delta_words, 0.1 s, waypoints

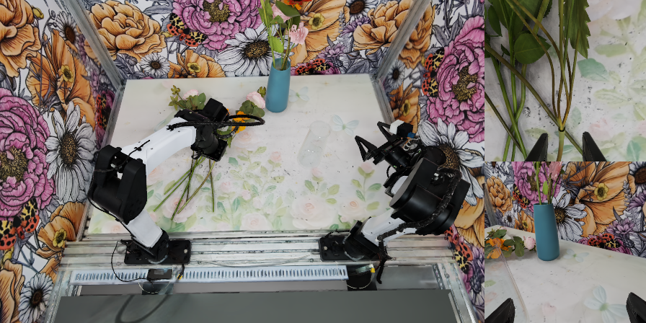R 384 702 483, -54 0 84, 84 1 54, 94. L -112 786 460, 10 97 20, 90 0 -43, 30. Camera 888, -2 88 48, 100 2 0

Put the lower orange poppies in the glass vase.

R right 0 tipaway 0 close 1 L right 1 down 30 away 7 tipaway 0 close 1
